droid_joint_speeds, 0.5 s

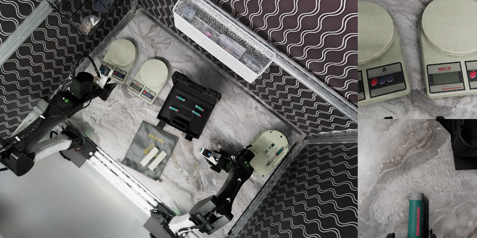R joints -7 126 90 -68 -40 -113, 368 -241 32, -12 66 -74, 98 18 0, 26. L joints 4 67 45 -23 3 3, 336 321 152, 70 1 -71, 1 -100 0, 35. Camera 309 -103 1096, 10 8 -99, 64 -77 0

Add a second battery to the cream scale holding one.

[0.05, 0.03, -0.08, 0.11, 0.00, 0.05, 0.71, 0.00, 0.00, 0.00, 0.00, 0.00, 0.00, 0.62]
